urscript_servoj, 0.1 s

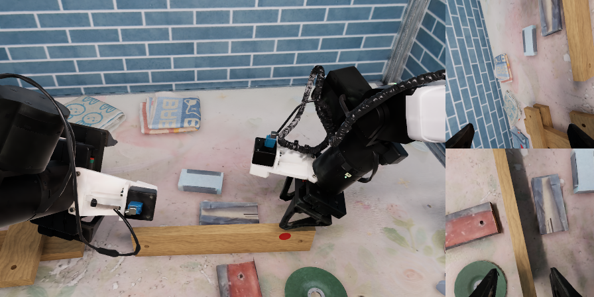R joints 23 83 55 -44 -24 -54, 249 -121 107, 8 49 -87, 99 -16 0, 54. L joints -45 49 39 -30 -18 72, 231 142 195, 73 -31 -61, -59 17 -79, 93. Camera -124 1 561, 75 -4 -66, -3 -100 3
servoj([0.4088, 1.4552, 0.9513, -0.7646, -0.4218, -0.9365]) # right
rq_move(109) # right
servoj([-0.7925, 0.8513, 0.6773, -0.5185, -0.3095, 1.2504]) # left
rq_move(3) # left

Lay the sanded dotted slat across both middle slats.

servoj([0.3660, 1.5074, 0.9791, -0.8030, -0.5507, -1.1601]) # right
servoj([-0.8317, 0.8349, 0.6799, -0.4807, -0.4599, 1.2815]) # left
rq_move(0) # left
